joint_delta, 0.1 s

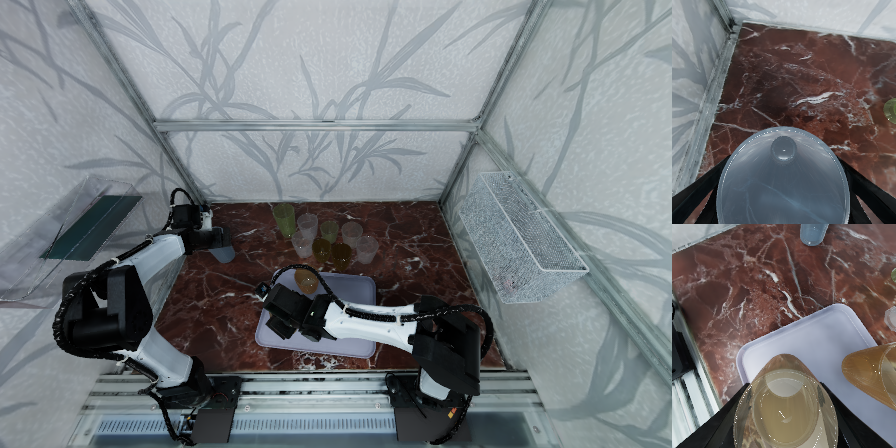R joints 68 99 64 -18 7 8, 183 100 113, 32 53 -79, 85 -53 0, 67. L joints 9 100 68 -20 -1 0, 446 378 116, 58 10 -81, 17 -99 0, 95. Camera -48 -59 799, 64 0 -77, 0 -100 0

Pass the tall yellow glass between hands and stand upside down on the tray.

R500500499488500500528 L500500500500500500474
